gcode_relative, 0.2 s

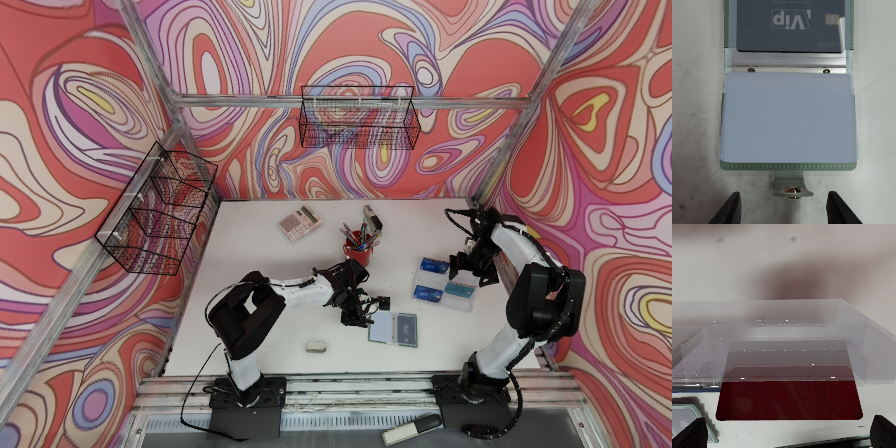R 280 -344 111, -12 4 -99, -27 -96 0, 89. L 191 -27 46, -9 -52 -85, -99 14 2, 46. Camera -124 74 888, 63 -1 -77, -2 -100 1

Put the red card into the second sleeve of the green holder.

T1 G91 G1 X0.0 Y0.0 Z0.0 A0.0 B0.0 C0.1 S90.1
T2 G91 G1 X1.2 Y1.6 Z-1.4 A0.4 B0.0 C0.4 S44.9
